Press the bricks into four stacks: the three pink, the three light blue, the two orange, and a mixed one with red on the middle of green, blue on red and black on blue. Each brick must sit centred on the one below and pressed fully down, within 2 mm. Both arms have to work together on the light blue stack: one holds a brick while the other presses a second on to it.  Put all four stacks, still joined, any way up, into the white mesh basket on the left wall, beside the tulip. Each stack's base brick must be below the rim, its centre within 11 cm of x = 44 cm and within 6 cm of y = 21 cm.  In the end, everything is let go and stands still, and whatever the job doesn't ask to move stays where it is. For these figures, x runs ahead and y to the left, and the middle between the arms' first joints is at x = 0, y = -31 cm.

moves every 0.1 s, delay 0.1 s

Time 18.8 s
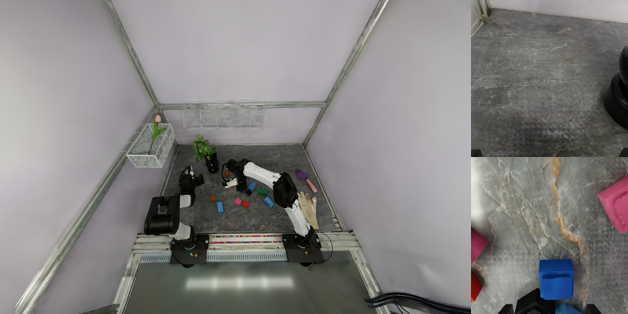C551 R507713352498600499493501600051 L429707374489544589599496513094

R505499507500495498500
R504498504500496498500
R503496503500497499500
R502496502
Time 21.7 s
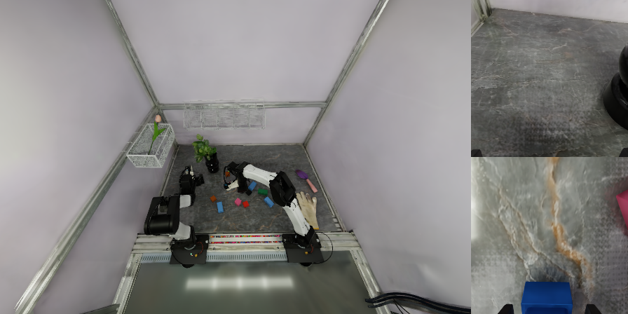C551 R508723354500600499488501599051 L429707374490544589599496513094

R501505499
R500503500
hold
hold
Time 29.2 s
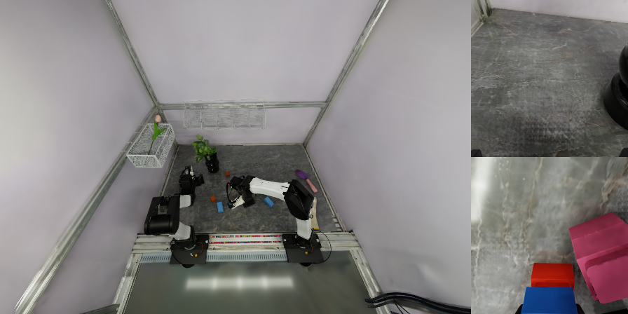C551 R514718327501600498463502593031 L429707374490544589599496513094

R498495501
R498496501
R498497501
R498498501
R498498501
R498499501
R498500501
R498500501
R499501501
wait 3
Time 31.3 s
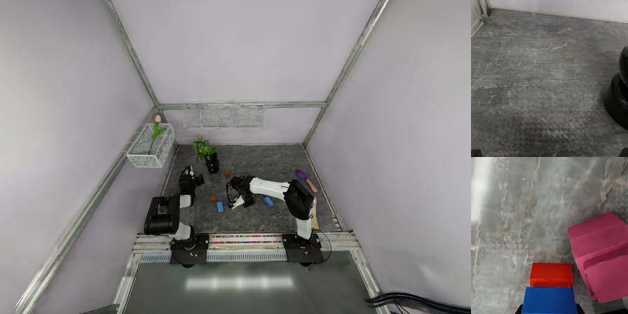C551 R514718328501600498463502593031 L429707374490544589599496513094

R498494501
R498495501
R498496501
R498497500
R498498500
R498498500
R498499501
R498500501
hold
R499501500
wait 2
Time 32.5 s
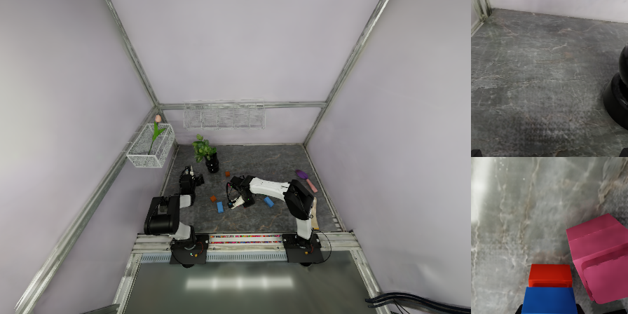C551 R514718328500600498463502593031 L429707374490544589599496513094

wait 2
R501502499
R502503499500500499490
R503506498499500498490
R504508498
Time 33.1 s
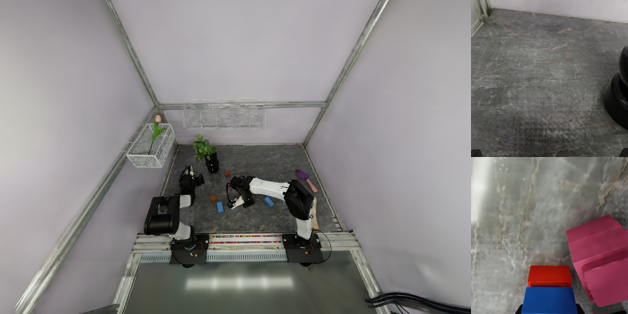C551 R514719328500600498463502593031 L429707374490544589599496513094

R504508498499500497490
R505511497498500497490
R506513496498500496490
R506513496498500496490
R506515496498500496490
R507517495497500495490
R507517495497500495490
R507517495497500495490
R507517495497500495490
R507517495497500495490
R507517495497500495490
R507517495497500495490
R507517496497500495490
R507517495497500495490
R507517495497500495490
R507516495497500495490
R507512496498500496490
R507512496498500496490
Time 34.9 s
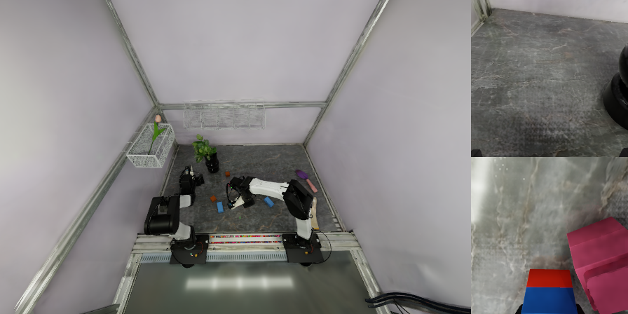C551 R514720327500600498463502593030 L429707374490544589599496513094

R507512496497500496490
R507512496497500496490
R507512496497500496490
R507512496497500496490
R507512496497500496490
R507512496497500496490
R507512496497500496490
R507512496498500496490
R503505498499500498490
R499497500500500500490
R506490496
R513483491500502500490
R523475489500509500490
R530467490500517500490
R531463504501523501490
R531463517502526502490
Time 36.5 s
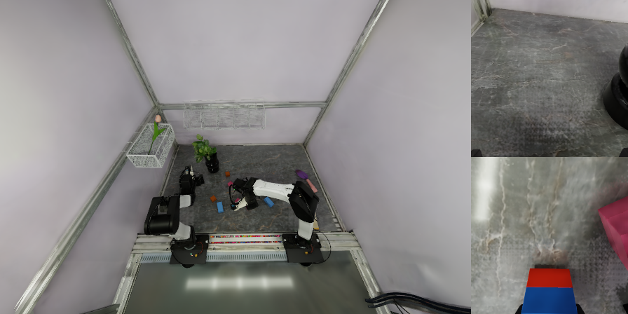C551 R520717324502600497471504596031 L429707374490544589599496513094

R531471529502527501490
R530478532501527501490
R526480534502526501490
R522479538503526502490
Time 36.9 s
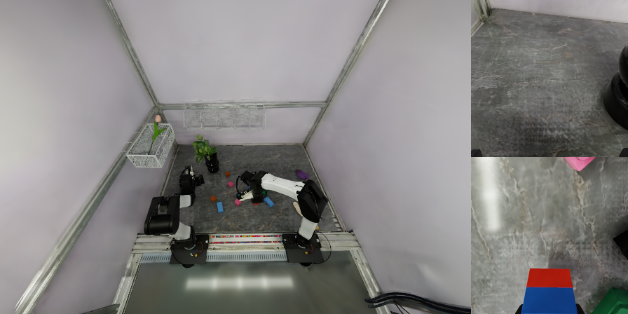C551 R530713331502600496498504600031 L429707374490544589599496513094

R518478539504521502490
R515480536503516502490
R513485528502511501490
R512492521501506500490
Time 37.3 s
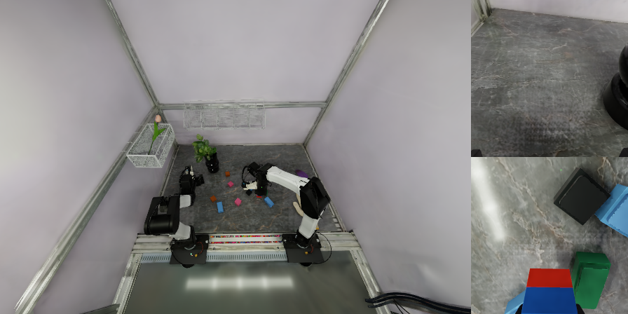C551 R537709343500600498521502598031 L429707374490544589599496513094

R511496516501503500490
R509496514
R507496513
R506497512503499501490
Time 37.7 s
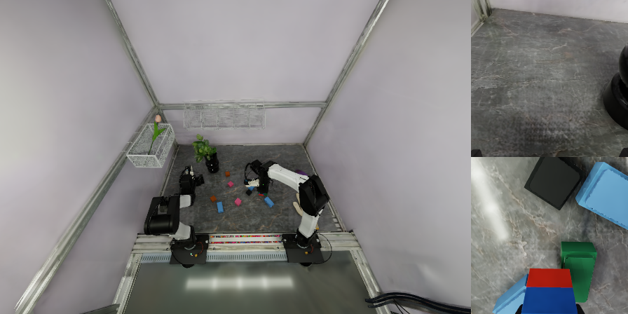C551 R540710345501600496525503597031 L429707374490544589599496513094

R504498512503499501490
R505500511503499501490
R505501511
R505500510
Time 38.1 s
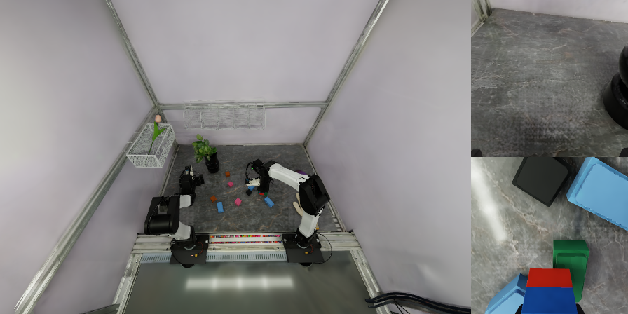C551 R542712347500600497525503597031 L429707374490544589599496513094

R504499510
R503498509
R504497508
R503496507
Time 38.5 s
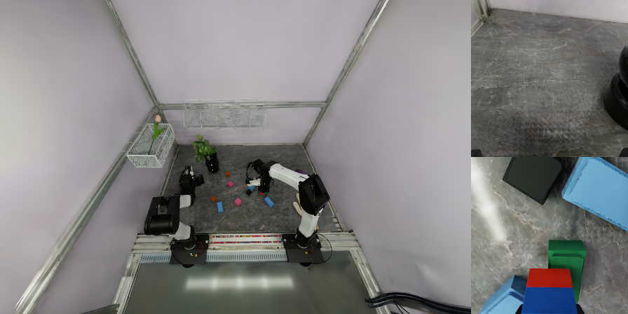C551 R542713348500600497525502597031 L429707374490544589599496513094

R503496507
R502496507
R502496507
R501496506
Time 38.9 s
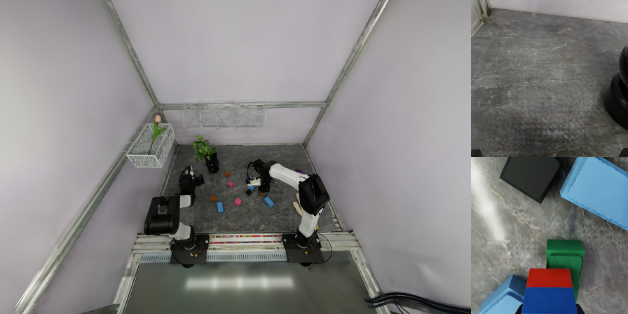C551 R543713348500600497525502597031 L429707374490544589599496513094

R500496505
R499496504
R499496504
R499496504
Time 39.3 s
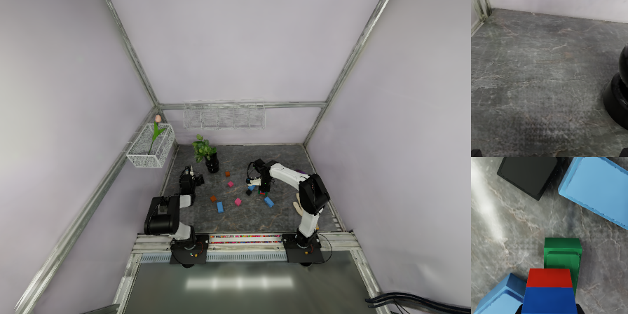C551 R543713348500600498524502597031 L429707374490544589599496513094

R499496504
R499497503
hold
hold
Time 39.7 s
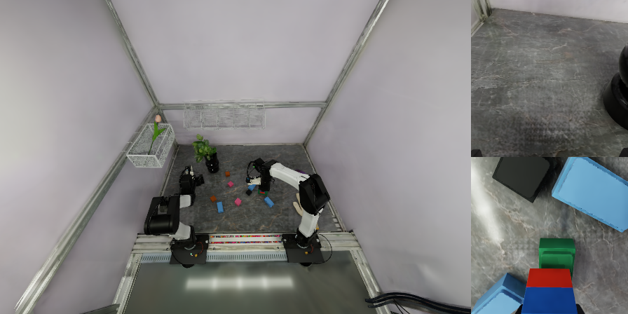C551 R543712350500600499524501597031 L429707374490544589599496513094

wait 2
R502501500
R504501501
R505503502
R505504502
R503505501
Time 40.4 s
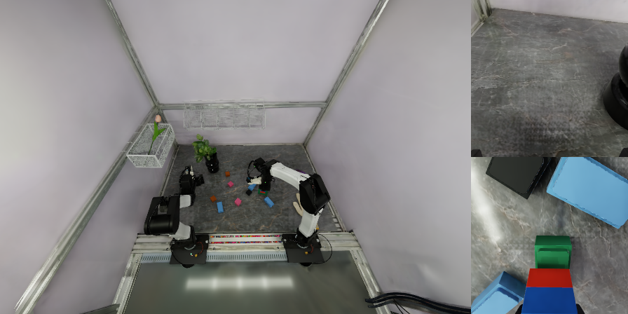C551 R544712350500600499525501597031 L429707374490544589599496513094

R503506499
R503506498
R503507497
R503509496
